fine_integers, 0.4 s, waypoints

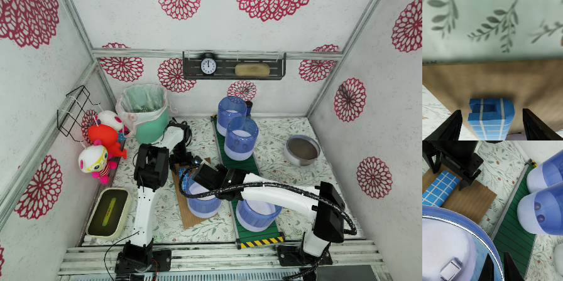R 278 32 186, 71 5 -70, 54 -69 49, 10. L 381 179 26, -28 -4 -96, 16 -99 0, 69. Camera -113 80 888, 62 -4 -78, -4 -100 2
27787,3194,18563,24448,10882,10643,974,38146,17934,2648,30807,2563,-4393,6891

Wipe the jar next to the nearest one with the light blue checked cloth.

27857,3711,17952,24516,10934,10705,0,37960,17726,2162,30756,2460,-4585,6932
